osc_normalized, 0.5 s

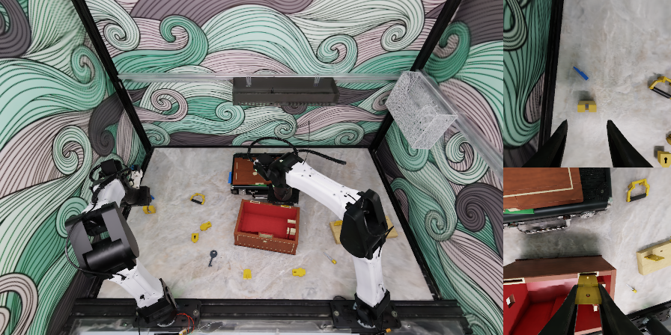R 330 -74 135, 20 -18 -96, -17 -97 14, 28. L 361 462 103, 42 4 -91, 9 -100 0, 53. Camera -139 40 871, 65 1 -76, 0 -100 0

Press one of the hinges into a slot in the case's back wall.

[-0.008, -0.010, -0.001, 0.000, 0.000, 0.000, 1.00, 0.000, 0.000, 0.000, 0.000, 0.000, 0.000, -0.13]
